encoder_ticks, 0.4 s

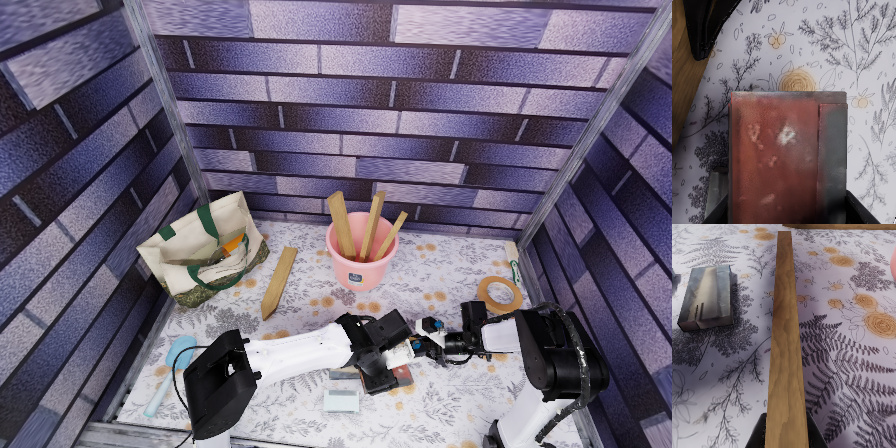R joints -2 101 32 -2 -64 -68, 268 -163 27, 18 89 -43, 98 -20 0, 18. L joints -64 103 77 -45 7 14, 167 -68 88, 5 -34 -94, -98 -21 3, 62. Camera -115 51 885, 70 -1 -71, -1 -100 1
2029,3202,2412,2030,1325,1272,18,1324,3225,2927,1538,2128,2202,62

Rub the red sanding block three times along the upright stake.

2029,3205,2416,2014,1333,1266,0,1412,3183,2944,1515,2098,2143,43
